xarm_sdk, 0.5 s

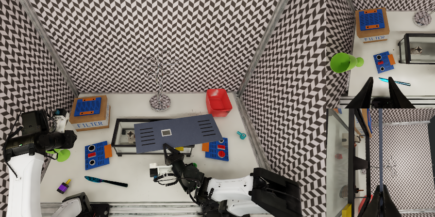R 222 -45 205, 87 49 0, 1 -3 100, 5. L 237 348 265, 57 0 -82, 1 -100 0, 30. Camera -119 -37 889, 63 0 -78, 0 -100 -1
right.set_servo_cartesian([221.6, -45.3, 204.6, 89.8, -2.0, 119.5])
right.set_gripper_position(43)
left.set_servo_cartesian([236.7, 348.0, 264.5, 180.0, -35.0, 0.4])
left.set_gripper_position(265)

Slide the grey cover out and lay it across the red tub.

right.set_servo_cartesian([265.0, -89.6, 217.5, 89.2, 0.3, 133.7])
right.set_gripper_position(0)
left.set_servo_cartesian([236.7, 347.7, 264.8, 179.9, -35.0, 0.4])
left.set_gripper_position(267)
